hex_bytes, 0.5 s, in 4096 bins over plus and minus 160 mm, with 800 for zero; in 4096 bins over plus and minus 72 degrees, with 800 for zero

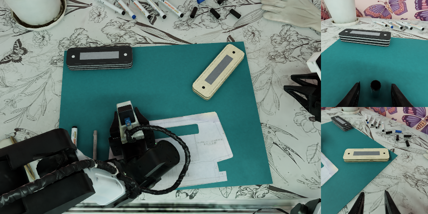R 306 604 312, -66 47 59, 66 -1 75, 30. L -80 684 268, -23 26 94, 97 0 24, 46. Camera 712, 0 92 39, 100 0 0

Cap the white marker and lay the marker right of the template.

8008008008017FD803ACC9E17AE7127A27147A87F1
